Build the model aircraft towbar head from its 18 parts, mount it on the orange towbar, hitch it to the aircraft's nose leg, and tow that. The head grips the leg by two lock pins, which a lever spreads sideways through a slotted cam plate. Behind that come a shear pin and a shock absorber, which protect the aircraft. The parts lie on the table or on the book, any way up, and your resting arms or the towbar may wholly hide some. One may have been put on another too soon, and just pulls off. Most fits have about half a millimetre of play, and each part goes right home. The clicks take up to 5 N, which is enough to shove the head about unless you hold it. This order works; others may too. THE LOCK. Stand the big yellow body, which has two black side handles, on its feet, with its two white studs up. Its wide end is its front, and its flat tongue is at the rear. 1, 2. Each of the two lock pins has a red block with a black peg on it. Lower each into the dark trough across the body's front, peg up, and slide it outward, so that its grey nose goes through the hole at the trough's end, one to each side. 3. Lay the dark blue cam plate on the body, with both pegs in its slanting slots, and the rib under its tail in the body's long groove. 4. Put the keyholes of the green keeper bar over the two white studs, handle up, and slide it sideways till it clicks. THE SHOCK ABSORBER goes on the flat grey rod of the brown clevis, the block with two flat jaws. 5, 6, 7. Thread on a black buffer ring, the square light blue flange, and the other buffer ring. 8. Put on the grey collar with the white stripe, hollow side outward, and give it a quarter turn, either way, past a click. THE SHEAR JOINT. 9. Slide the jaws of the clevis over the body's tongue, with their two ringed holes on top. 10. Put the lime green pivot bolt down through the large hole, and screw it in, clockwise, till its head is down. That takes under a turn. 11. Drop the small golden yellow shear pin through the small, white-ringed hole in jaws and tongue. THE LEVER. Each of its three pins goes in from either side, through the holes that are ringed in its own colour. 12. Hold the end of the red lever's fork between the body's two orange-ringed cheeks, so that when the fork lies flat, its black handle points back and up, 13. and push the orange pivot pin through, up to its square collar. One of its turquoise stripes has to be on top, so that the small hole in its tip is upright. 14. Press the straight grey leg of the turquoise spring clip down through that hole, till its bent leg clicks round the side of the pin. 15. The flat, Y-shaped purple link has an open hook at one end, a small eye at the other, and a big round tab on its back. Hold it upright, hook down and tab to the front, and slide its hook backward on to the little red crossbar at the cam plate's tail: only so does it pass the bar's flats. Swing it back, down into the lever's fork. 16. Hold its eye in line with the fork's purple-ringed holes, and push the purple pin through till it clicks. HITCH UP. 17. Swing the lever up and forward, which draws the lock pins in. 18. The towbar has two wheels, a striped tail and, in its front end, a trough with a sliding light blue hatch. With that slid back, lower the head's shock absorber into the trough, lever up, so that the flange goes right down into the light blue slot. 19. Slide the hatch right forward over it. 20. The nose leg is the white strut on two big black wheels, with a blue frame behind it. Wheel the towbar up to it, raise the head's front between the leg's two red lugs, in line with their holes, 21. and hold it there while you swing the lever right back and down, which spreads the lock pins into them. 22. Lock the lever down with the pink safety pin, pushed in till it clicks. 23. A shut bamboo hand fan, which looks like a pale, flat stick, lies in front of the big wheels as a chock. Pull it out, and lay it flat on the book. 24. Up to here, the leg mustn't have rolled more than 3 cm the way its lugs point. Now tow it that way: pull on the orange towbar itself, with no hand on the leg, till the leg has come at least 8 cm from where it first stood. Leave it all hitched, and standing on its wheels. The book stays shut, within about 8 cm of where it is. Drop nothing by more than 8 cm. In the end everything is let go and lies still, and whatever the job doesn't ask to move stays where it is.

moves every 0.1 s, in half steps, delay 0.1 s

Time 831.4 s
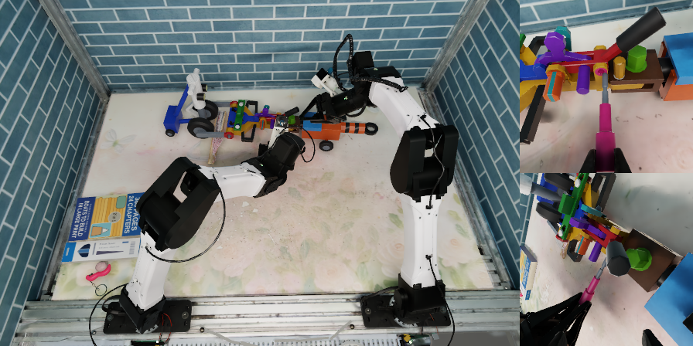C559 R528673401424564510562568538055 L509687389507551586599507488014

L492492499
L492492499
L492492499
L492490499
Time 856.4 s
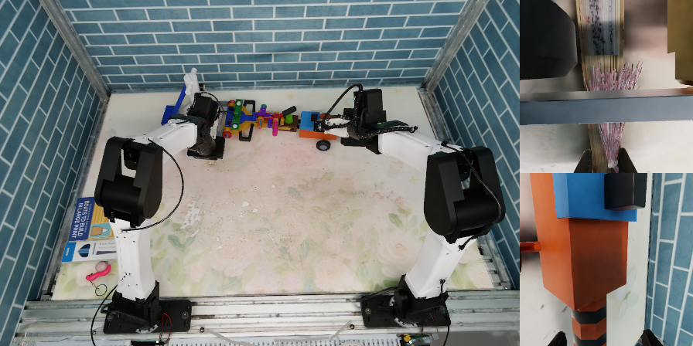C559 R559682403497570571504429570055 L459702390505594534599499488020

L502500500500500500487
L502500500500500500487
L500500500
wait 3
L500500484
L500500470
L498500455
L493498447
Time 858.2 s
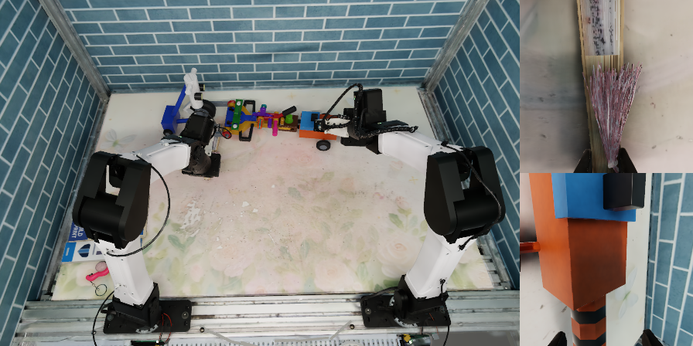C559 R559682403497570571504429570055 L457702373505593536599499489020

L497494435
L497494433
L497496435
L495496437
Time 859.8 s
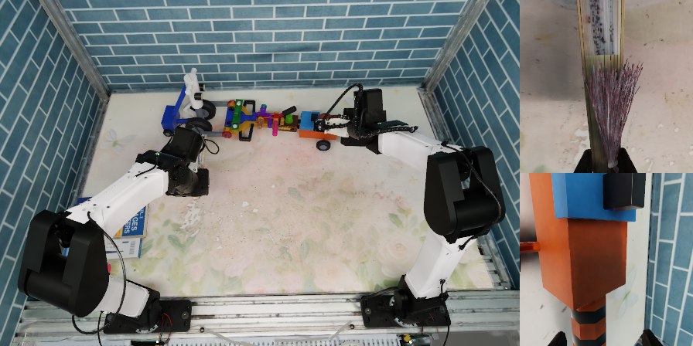C559 R559682403497570571504429570055 L451685350500595531600498506020

L445476486492442497490
L449476493496442497490
L450480495498442498490
L450484495500442500490
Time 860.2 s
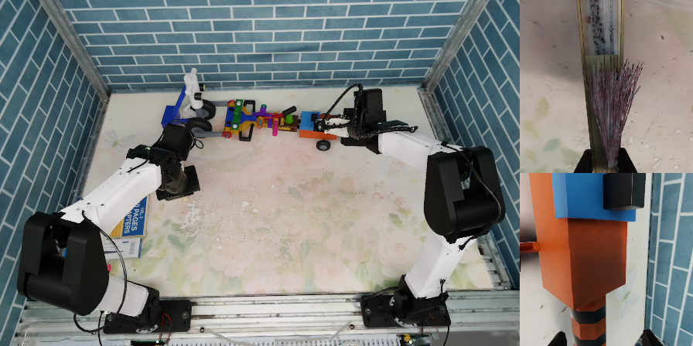C559 R559682403497570571504429570055 L443684349493596525593498536020

L450486493500440500490
L450486493500440502490
L450486493500440502490
L449484493500440502490
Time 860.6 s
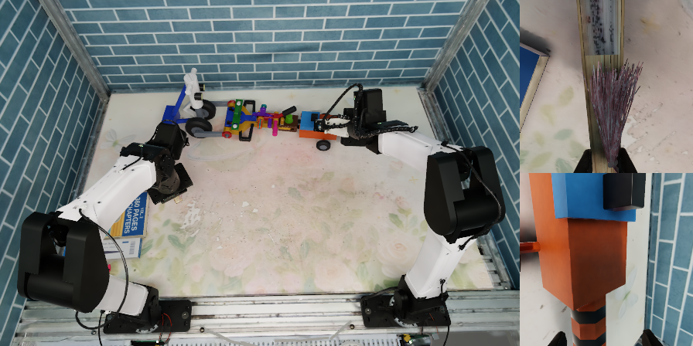C559 R559682403497570571504429570055 L436685348486597521579498561020

L449484489502440502490
L449484487501440504490
L450484485501440504490
L450484485501440506490
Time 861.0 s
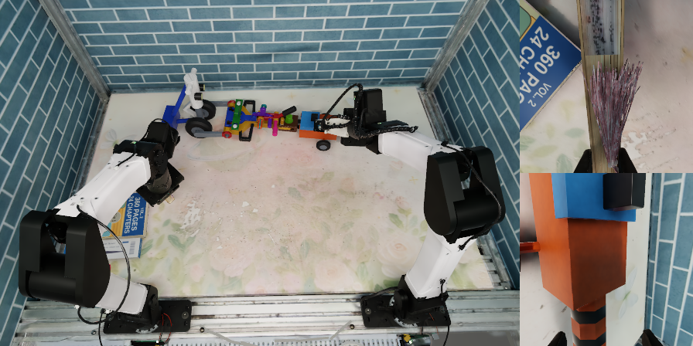C559 R559682403497570571504429570055 L430684346480597516559499581020

L448484483501440506490
L450484481501442508490
L448486479501442508490
L451486477501442510490
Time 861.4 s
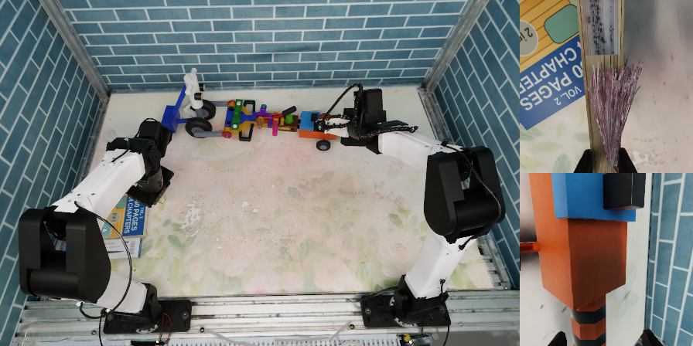C559 R559682403497570571504429570055 L424684345476596511537499593020

L449488475501440510490
L451488473501440510490
L453502473503444510490
L457514476502450512490
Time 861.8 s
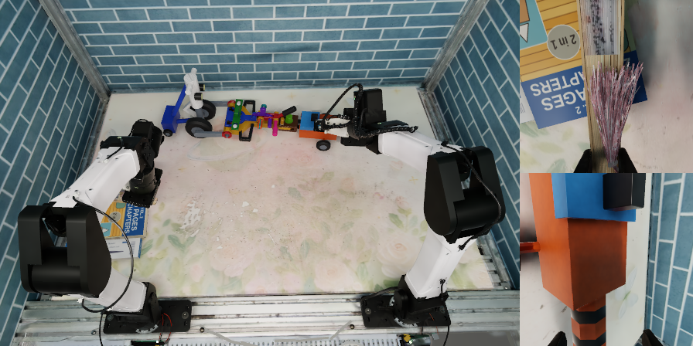C559 R559682403497570571504429570055 L418685342471596504510499600020

L467516477501462510490
L474524480497474508490
L482522483497486506490
L486520488499492506490
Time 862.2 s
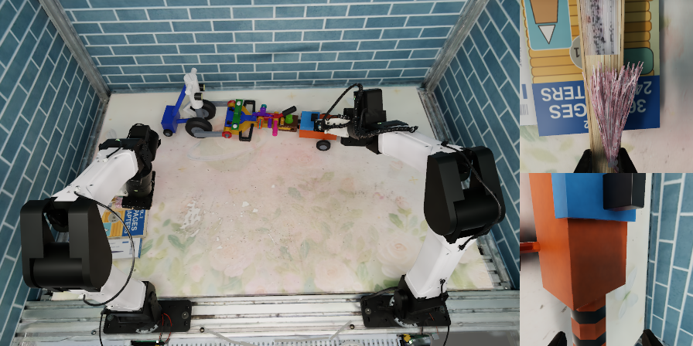C559 R559682403497570571504429570055 L415688341469595500495498600020

L488518488499496506490
L489516490497496506490
L489516490
L489516490
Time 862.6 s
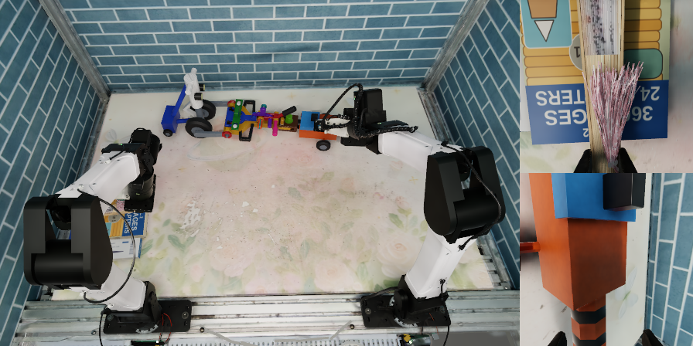C559 R559682403497570571504429570055 L414692341468595500493498600020

L490514488
L490506488
L490502488
L490498486
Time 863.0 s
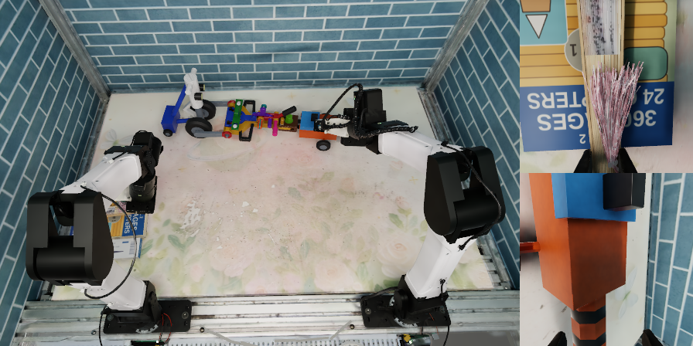C559 R559682403497570571504429570055 L414694341468595500493498600020

L490498484
L490498484
L490498484
L492496487
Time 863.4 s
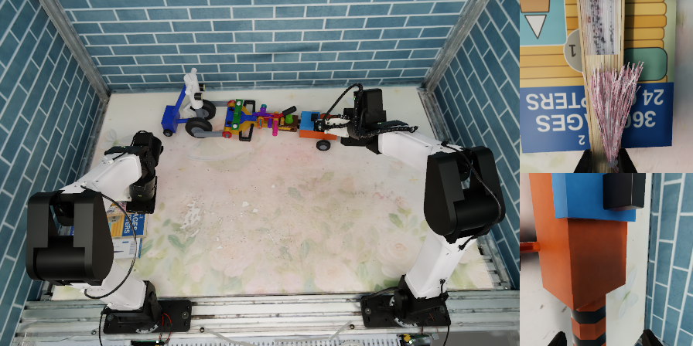C559 R559682403497570571504429570055 L414694341467594500493498600020

L494496487
L495496489
L497496492
L499496496
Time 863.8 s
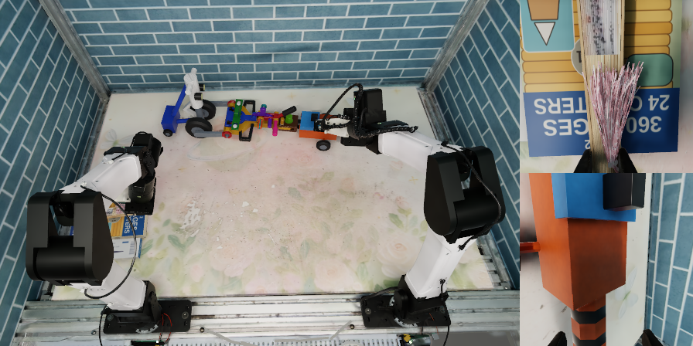C559 R559682403497570571504429570055 L413694339466594497492500600020

hold
hold
L502496502
L502498502
hold
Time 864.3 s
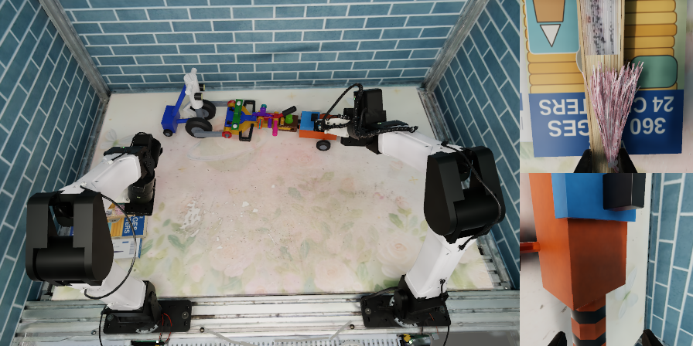C559 R559682403497570571504429570055 L413694339466594498492500600020

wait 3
L500506502
L499512504
L499516506
L499514508
